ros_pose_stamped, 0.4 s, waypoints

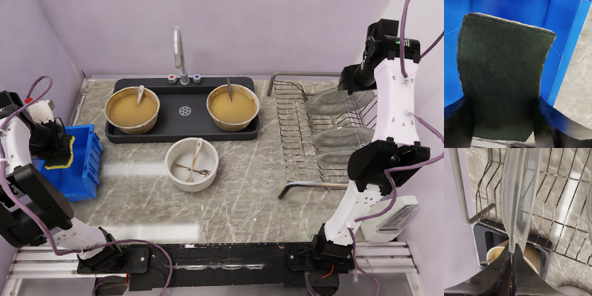R 440 -385 279, 42 -25 -88, -91 -5 -42, 4. L 288 480 156, 38 8 -92, 26 -97 2, 53. Camera -121 9 860, 51 -3 -86, -2 -100 2
right_pose: {position: {x: 0.4398, y: -0.3848, z: 0.2787}, orientation: {x: -0.683, y: 0.686, z: -0.241, w: 0.063}}
right_gripper: {position: 0.0042}
left_pose: {position: {x: 0.2876, y: 0.4799, z: 0.1564}, orientation: {x: -0.972, y: -0.131, z: -0.196, w: 0.017}}
left_gripper: {position: 0.0525}

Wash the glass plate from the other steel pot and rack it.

right_pose: {position: {x: 0.4207, y: -0.3898, z: 0.2762}, orientation: {x: -0.684, y: 0.694, z: -0.223, w: 0.026}}
right_gripper: {position: 0.0000}
left_pose: {position: {x: 0.2875, y: 0.4800, z: 0.1564}, orientation: {x: -0.972, y: -0.132, z: -0.196, w: 0.017}}
left_gripper: {position: 0.0301}
